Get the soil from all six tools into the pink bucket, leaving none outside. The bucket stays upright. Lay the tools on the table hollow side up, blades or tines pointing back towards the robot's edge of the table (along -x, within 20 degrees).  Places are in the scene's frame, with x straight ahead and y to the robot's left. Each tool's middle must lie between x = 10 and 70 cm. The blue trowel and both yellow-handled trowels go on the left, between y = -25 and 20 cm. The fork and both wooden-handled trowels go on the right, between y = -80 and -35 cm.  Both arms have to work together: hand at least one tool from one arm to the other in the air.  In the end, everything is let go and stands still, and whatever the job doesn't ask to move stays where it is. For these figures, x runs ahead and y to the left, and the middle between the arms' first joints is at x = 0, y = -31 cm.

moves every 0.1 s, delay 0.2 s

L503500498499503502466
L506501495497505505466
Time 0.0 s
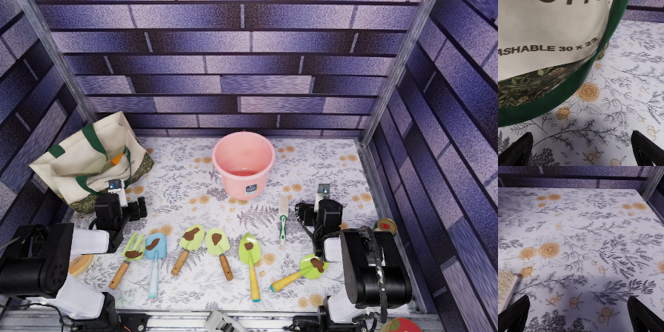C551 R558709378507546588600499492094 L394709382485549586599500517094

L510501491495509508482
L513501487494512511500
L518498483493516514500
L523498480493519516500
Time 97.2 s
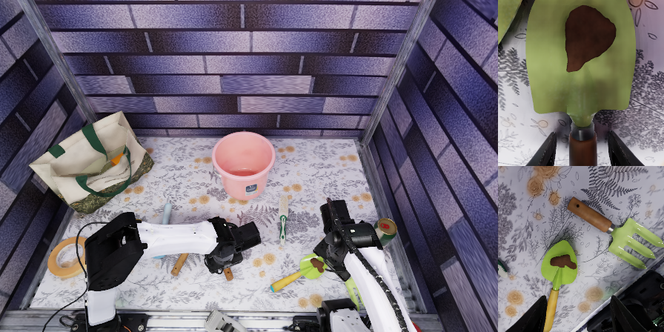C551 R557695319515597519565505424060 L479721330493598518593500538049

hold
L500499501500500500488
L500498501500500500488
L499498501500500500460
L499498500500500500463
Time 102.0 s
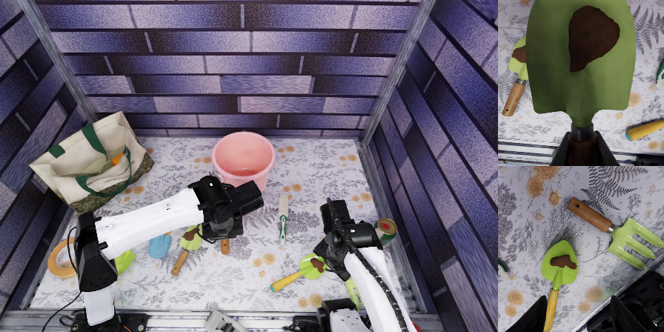C551 R557695319515597519565505424060 L483680337500597523600498509022

L492480535501527501490
L497492528500523501490
L500500531499523501490
L503506536499523501490
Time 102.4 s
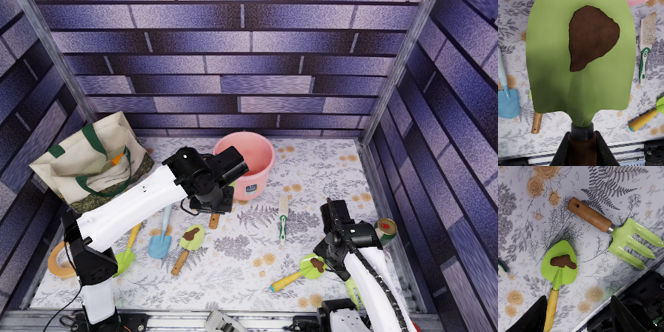C551 R557695319515597519565505424060 L478665349508595529599496484022

L504508540500522501490
L505509544502521500490
L508509545505520499490
L511509548507519498490
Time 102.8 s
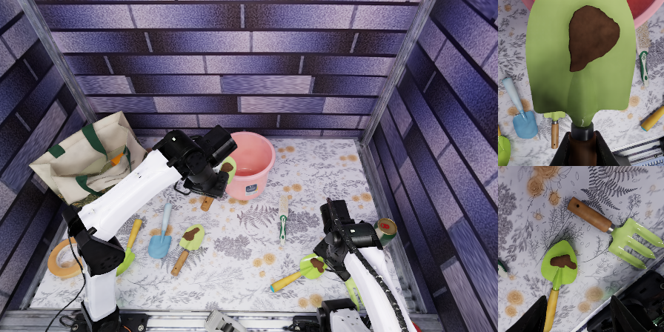C551 R557695319515597519565505424060 L476663360512595529594498467022

L513509540506515498490
L514508543508514498490
L515507546511515498490
L514507551513514498490
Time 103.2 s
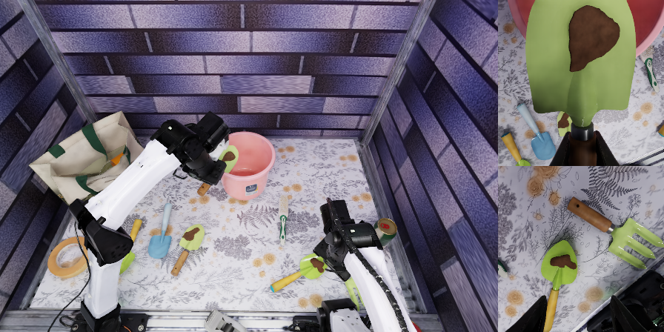C551 R557695319515597519565505424060 L475663370515594532589501455022

L513506556516514500490
L513504559518515502490
L513503550516513502490
L510501548518512505490
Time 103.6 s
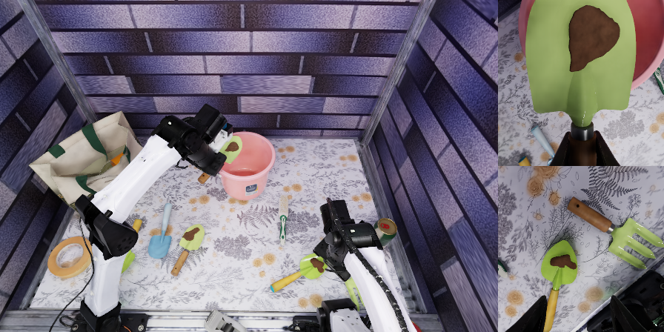C551 R557695319515597519565505424060 L475663381519590539583507444022

L507500547520511508490
L504497545522511512490
L502499541522510515490
L500502532520509519490
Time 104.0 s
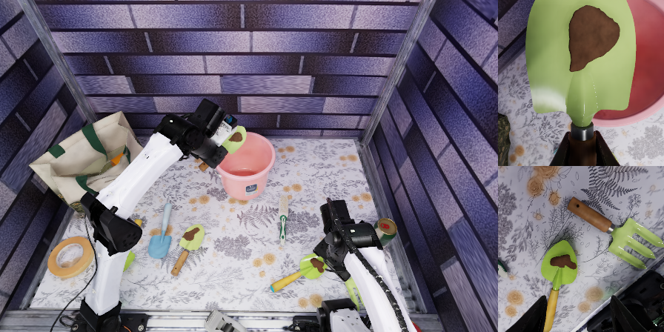C551 R557695319515597519565505424060 L476661391518584551575522437022

L499499525519508520490
L500491518520508520490
L502483513521508520490
L503479510521508520490
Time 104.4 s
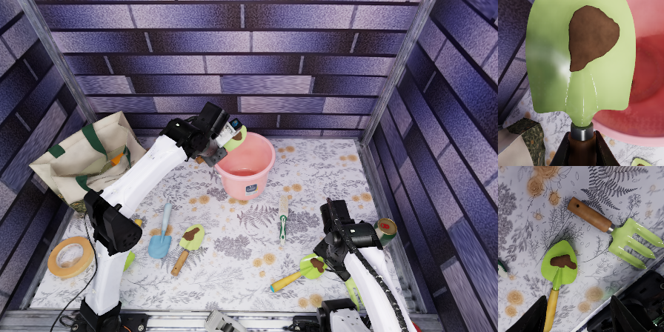C551 R557695319515597519565505424060 L472665399504578562559548435022

L503476511521508520490
L503480513520506520490
L503483513519505521490
L505485513518505521490
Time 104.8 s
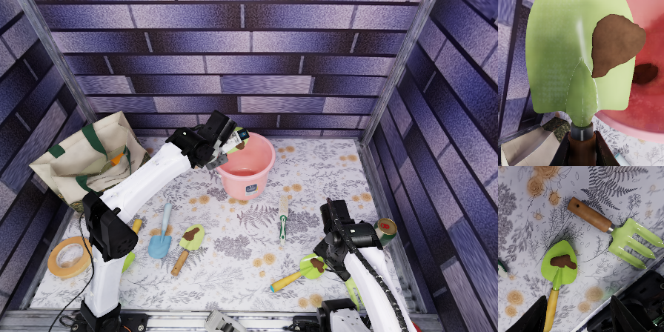C551 R557695319515597519565505424060 L472662398494568573538569439022

L506485512518505522490
L506482511518504522490
L506480510518503522490
L507477508517502521490
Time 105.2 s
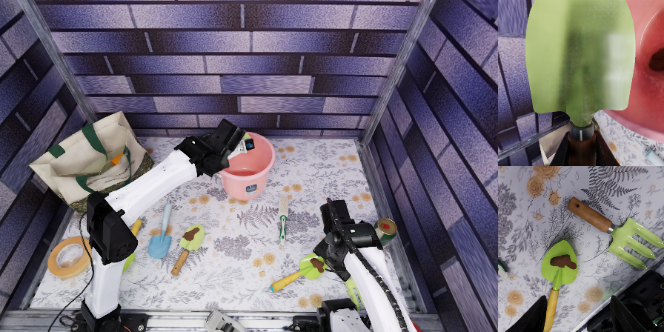C551 R557695319515597519565505424060 L472663400483557581514582445022

L508477507517501522490
L509478505516501522490
L510482503515501523490
L510485501513500520490
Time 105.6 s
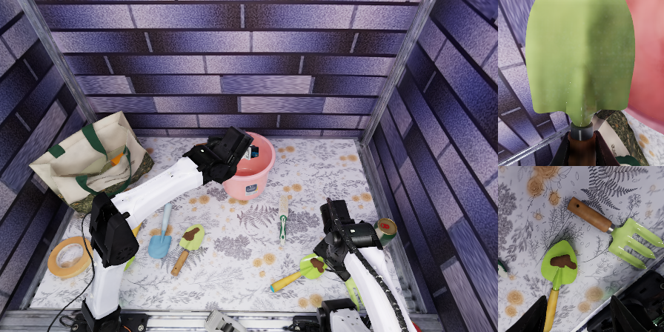C551 R557695319515597519565505424060 L474659401475541588489589455022

L510486501512499517490
L510485501511499513490
L510488501510499512490
L510492500508499512490
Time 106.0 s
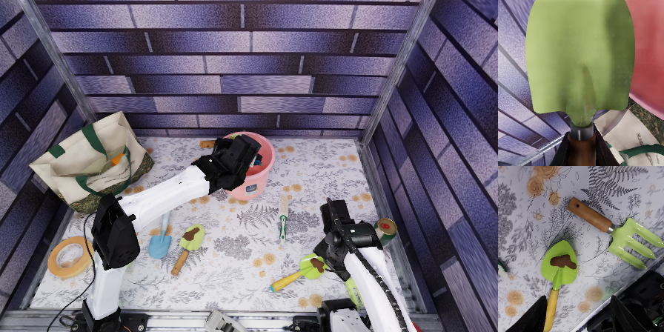C551 R557695319515597519565505424060 L476656400469528591468587463022

L509495500507499508490
L507497501506499503490
L505500503505499499490
L504502503504499498490
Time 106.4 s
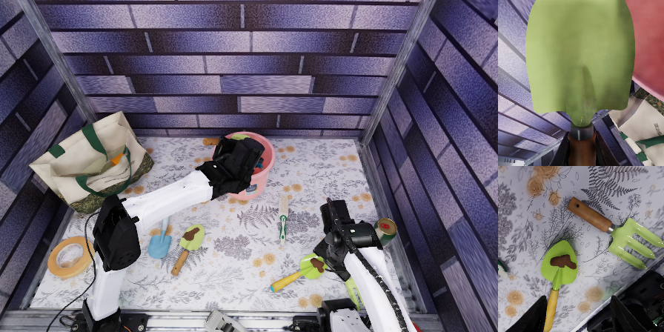C551 R557695319515597519565505424060 L477654399467520592457584466022

L504503503504499497490
L504504503503499497490
L505504503503500497490
L505504503502500497490
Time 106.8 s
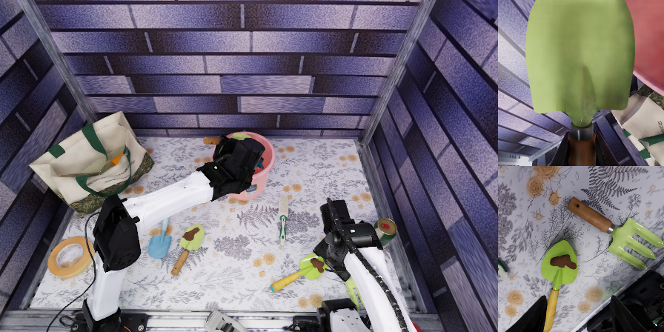C551 R557695319515597519565505424060 L477653399466518592457584468022

L504505502
L503506502
L503505501
L502504501
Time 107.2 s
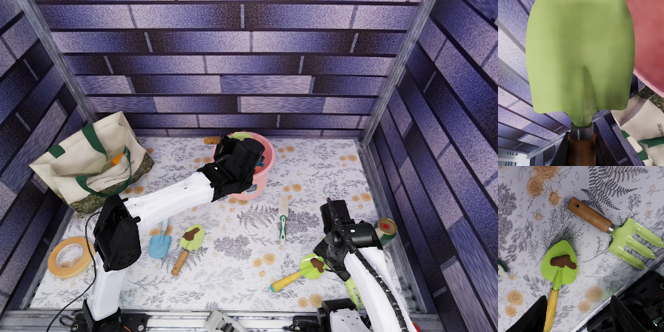C551 R557695319515597519565505424060 L478652400466517593459586469022

L501502500
hold
hold
hold
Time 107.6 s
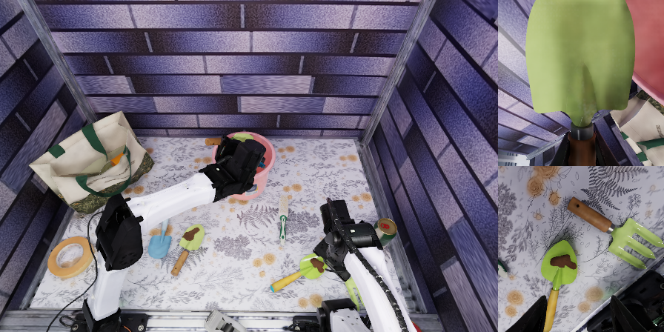C551 R557695319515597519565505424060 L479654400466517593459586469022

L500499496497503501490
L501500493494505502490
L502500487489509503490
L502497481486512504490
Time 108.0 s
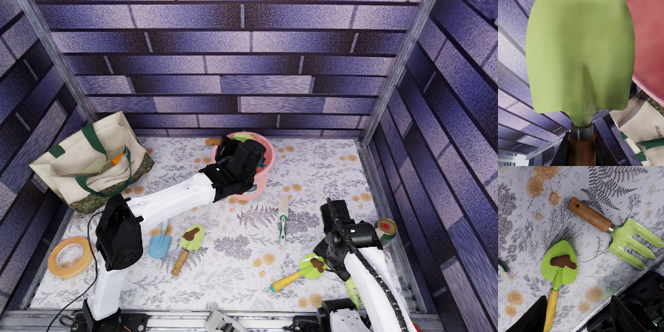C551 R557695319515597519565505424060 L479655400466518592458585468022

L500487474484515503490
L498475468484517500490
L496470468485516498490
L497471469486515498490
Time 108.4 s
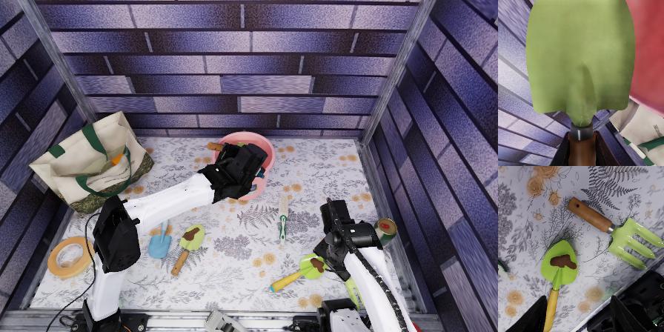C551 R557695319515597519565505424060 L480657394476530592449577461022

L498478472487514498490
L498485473487513499490
L498489470486514500490
L499489468485515500490
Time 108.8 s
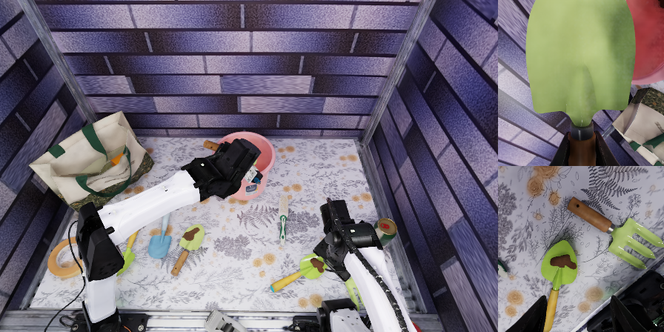C551 R557695319515597519565505424060 L480653387487542590444572458022

L500493463483516500490
L500496459481518500490
L499505457479519502490
L499512456478520503490
